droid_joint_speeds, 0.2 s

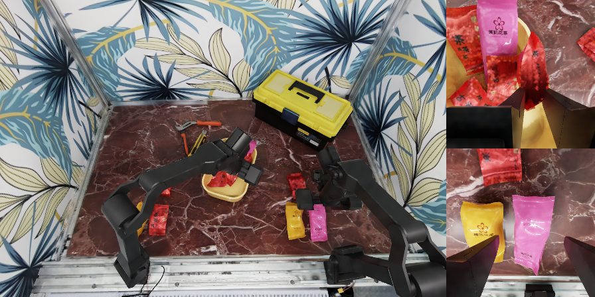R joints 9 72 47 -65 0 9, 183 -276 82, 0 -1 -100, 0 -100 1, 71. L joints -46 105 78 -33 -1 -13, 318 -23 106, 36 -36 -86, -56 -82 11, 15. Camera -109 24 869, 55 2 -83, 0 -100 -2

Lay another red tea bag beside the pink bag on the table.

[0.20, -0.21, 0.42, -0.37, -0.09, 0.11, 0.18, 0.00, -0.60, 0.00, -0.64, -0.06, -0.30, 1.00]
